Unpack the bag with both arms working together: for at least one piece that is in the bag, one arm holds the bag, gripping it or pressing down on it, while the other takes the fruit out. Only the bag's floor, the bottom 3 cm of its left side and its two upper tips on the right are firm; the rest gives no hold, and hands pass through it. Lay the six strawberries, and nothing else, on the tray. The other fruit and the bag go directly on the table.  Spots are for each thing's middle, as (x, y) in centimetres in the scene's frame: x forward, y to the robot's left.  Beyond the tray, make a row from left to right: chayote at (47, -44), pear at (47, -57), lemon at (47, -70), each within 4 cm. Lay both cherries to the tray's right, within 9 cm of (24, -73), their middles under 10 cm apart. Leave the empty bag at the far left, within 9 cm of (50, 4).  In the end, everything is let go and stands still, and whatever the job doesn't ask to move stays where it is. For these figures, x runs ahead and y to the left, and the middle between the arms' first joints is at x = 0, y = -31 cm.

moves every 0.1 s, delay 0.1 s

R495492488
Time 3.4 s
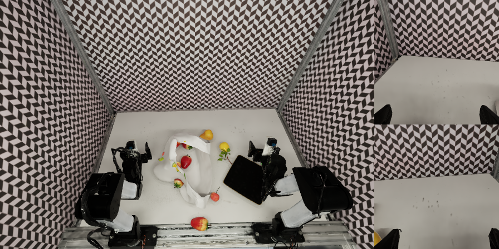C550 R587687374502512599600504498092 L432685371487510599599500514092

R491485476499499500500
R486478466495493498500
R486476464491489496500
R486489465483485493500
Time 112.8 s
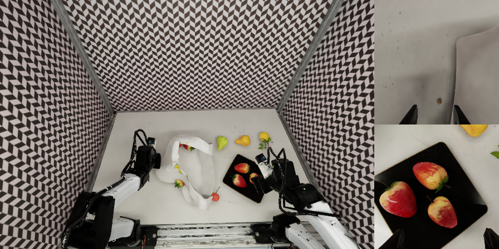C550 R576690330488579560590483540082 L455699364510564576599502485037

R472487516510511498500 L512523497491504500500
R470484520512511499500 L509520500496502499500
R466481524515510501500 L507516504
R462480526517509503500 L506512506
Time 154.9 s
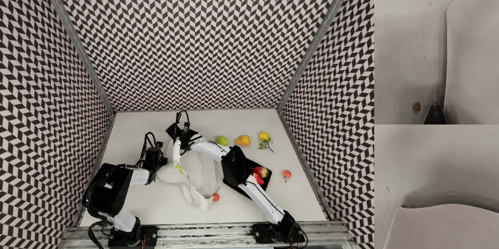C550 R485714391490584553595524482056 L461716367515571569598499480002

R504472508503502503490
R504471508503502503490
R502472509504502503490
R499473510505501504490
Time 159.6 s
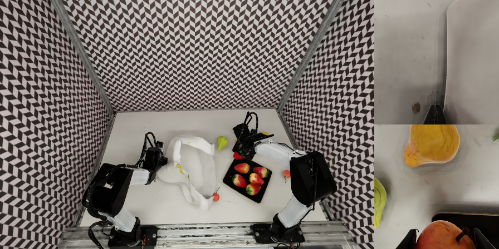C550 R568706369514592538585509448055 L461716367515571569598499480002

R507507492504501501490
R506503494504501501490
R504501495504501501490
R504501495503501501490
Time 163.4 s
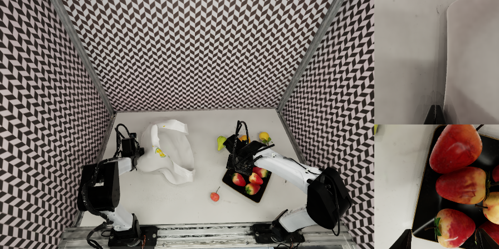C550 R555698342509597523595498468065 L424711376490574566599504511001

R476500477490493502500 L463491527506491496499
R473504473489493502500 L462492527506491496499
R468507470487492503500 L461493527507490497499
R465508467486491503500 L461495527507490497499
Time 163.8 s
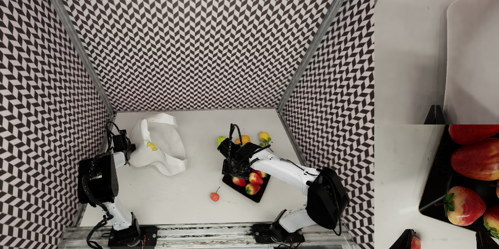C550 R548698335505599516598498478065 L411711381483574565598504522001

R468507471488493503500 L461498526506489497499
R473505476491495503500 L462499525506489497499
R478504480493497502500 L466501522506490498499
R482503484494498502500 L471501518506491498499
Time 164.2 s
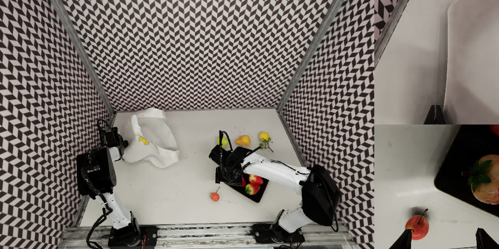C550 R540700326501600506599500488065 L399712387477574564595503531001

R487502490495500501500 L480500514505493498499
R487503491496501500500 L485500512505494499499
R487503491 L488501510505495499499
R486504489 L489503510504496499499
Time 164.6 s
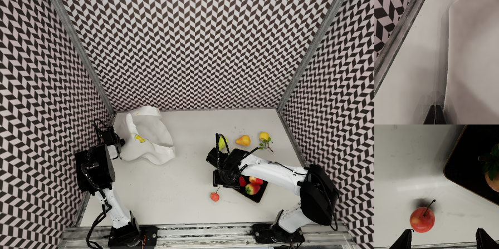C550 R536701322500600502599501490065 L394714389475573563593502535001

R487504491 L489503509504496499499
R488504493 L490503509504496499499
R489504494 L490504507504496500499
R488504494 L490505507503497500499
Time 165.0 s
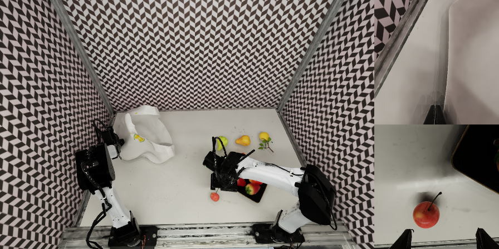C550 R534702319500600501600500490065 L393714390474573564593501537002

R488504494 L490505507503497500499
R490504496 L490504506503497500499
R492503498 L491504505502497501499
R494502499 L492503505502497501499
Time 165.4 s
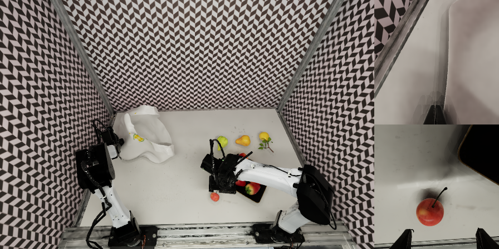C550 R532702318500600501599500490065 L393715390475572564593500537002

R495502499 L492503505502497501499
R495502499 L492503504502497501499
R495501500 L492502504502497501499
R496500501 L493501504502497501499
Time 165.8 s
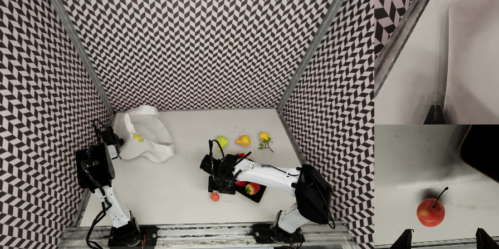C550 R532703317501600500599499489065 L392716391474572564593499537002

R497499501 L494500502
L495499501
L496499501
L496498501
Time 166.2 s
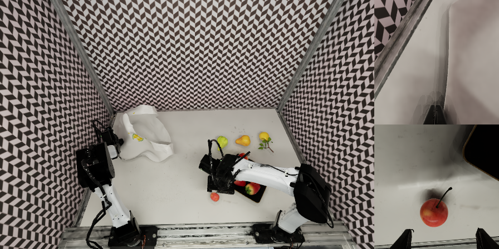C550 R531703318500600501599500488065 L391716391474572565592499539002

L497498501
L497498501
L497498501
L497498501
L497498501
L498498501
L498498500
L498498500
L498498500
L499498501
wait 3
R496513495500501500505
R491526490500503500505
R491535489499503501500
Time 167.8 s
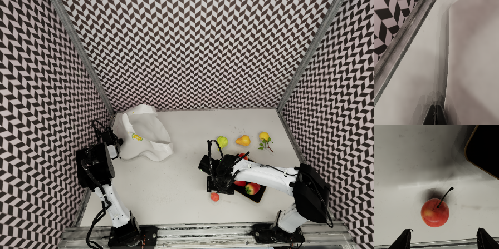C550 R530704317500600501599500489068 L391716391472571565592499540002

R495538490498504500500
R497530496499504501500
R497523499500503502500
R498517499
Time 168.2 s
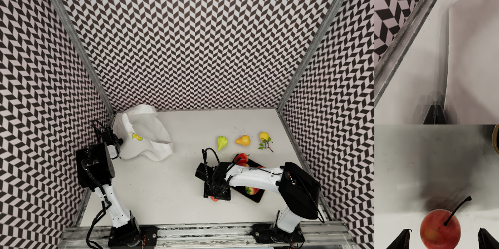C550 R528714314501600499599499487070 L390716391472571564592500540002

R501514499
R502510499
R504508498
R505506497
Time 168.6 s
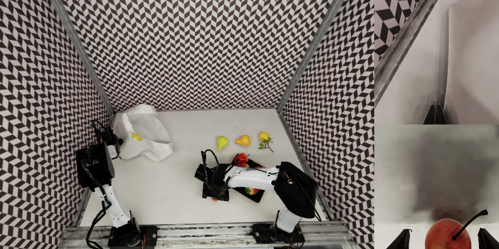C550 R526717315498600500599501486070 L390716391472571564592500540002

R506506497
R507506496
R507506496
R506504497499501499460
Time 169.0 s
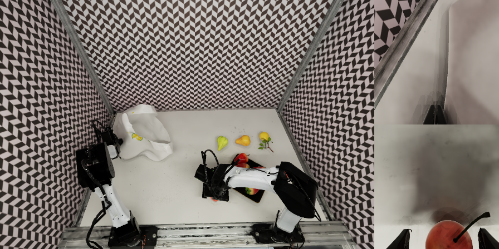C550 R527717315499600500599501486070 L390716391472571564592500540002

R503502499500500499460
R501500500500500500460
R500500500500500500460
R500500500500500500460
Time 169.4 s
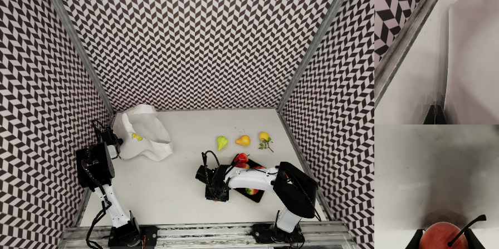C550 R528718314499600499599500486041 L390716391472571564592500540002

R500500500500500500460
R502496500
R503491500
R513482501
R523472501
R519474501
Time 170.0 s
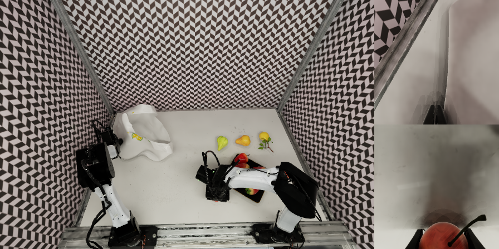C550 R529717314500600499599500485041 L390716391472571564592500540002

R514482500
R508493497
R506497498
R504496498
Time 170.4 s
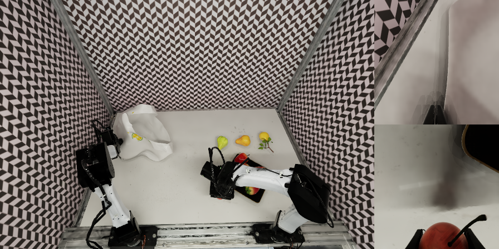C550 R532712314499600499599501484041 L390716391472571564592500540002

R503496499
R502496499
R501496500
R500496501
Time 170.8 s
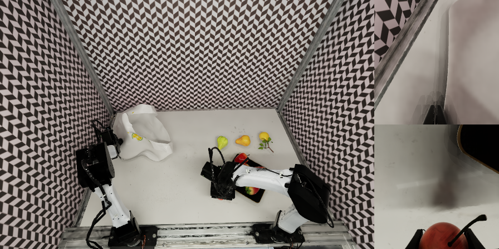C550 R533712314500600498599500486041 L390716392472571565592500540002

R499497501
R499499501
hold
hold
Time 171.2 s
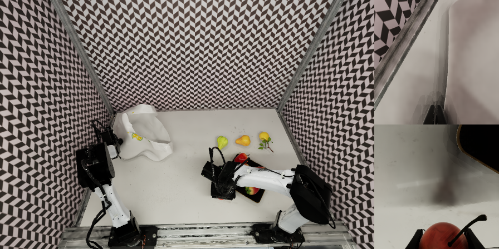C550 R533711314500600499599500487041 L390716392472571565592500540002

R512493502502501500490
R525485502503502500490
R538481502503502500490
R544482501503502498490
R546486500502501496490
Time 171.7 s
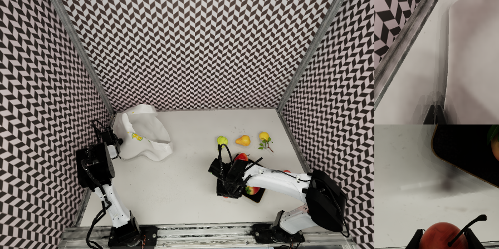C550 R540706315496600502598504483041 L390716392472571565592500540002

R547490499501500495490
R548492498501499495490
R548493498501499496490
R548494498501498496490
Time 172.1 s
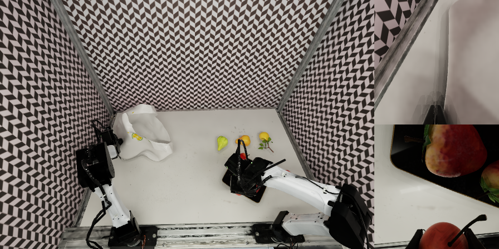C550 R554701316496600504598505479041 L390716392472571565592500540002

R548496499500498496490
R547498499500498495490
R547501499499497495490
R546503500498496496490
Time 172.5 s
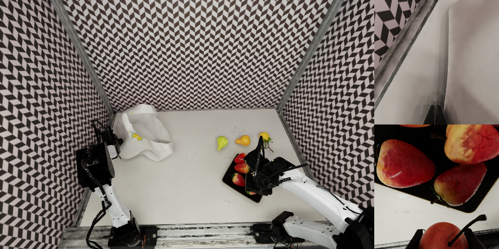C550 R569698317497600507597505475041 L390716392472571565592500540002

R546504501498496496490
R544507502498495497490
R542510503498494498490
R540512505497494499490
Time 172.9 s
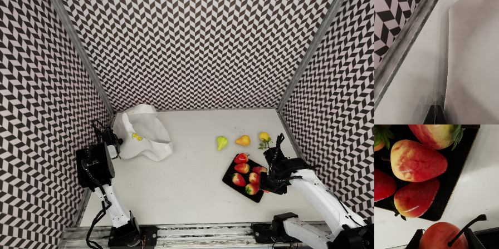C550 R585699318500600506595502470041 L390716392472571565592500540002

R538515508498494499490
R537518511498493500490
R537520513499494500490
R535522515500494500490
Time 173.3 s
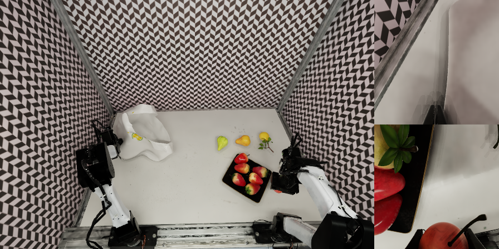C550 R598703319502600501595499468041 L390716392472571565592500540002

R530523516501494500490
R524522515501494500490
R520519514501495500490
R516516512502496500490
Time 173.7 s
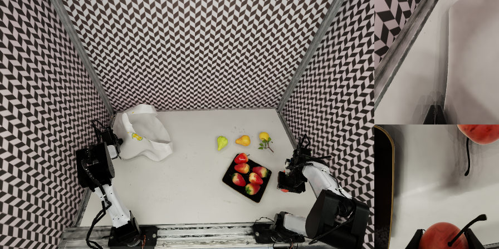C550 R608709322501600499595498470041 L390716392472571565592500540002

R512515510502497500490
R509514508
R505514506
R504514505
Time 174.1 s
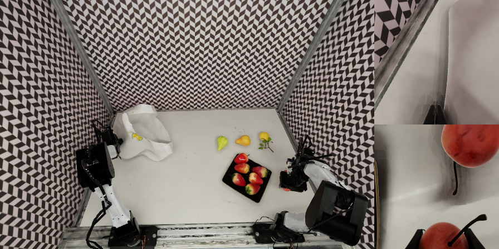C550 R612712323502600500596498471041 L390716392472571565592500540002

R504514505
R504514505
R503513504
R501510504500500501518
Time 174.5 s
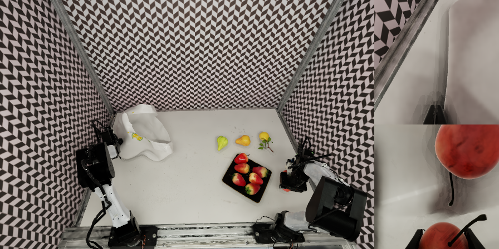C550 R613714324502600500596498472041 L390716392472571565592500540002

R500508503500500501518
R500507502500500501517
R499506502
R499506501
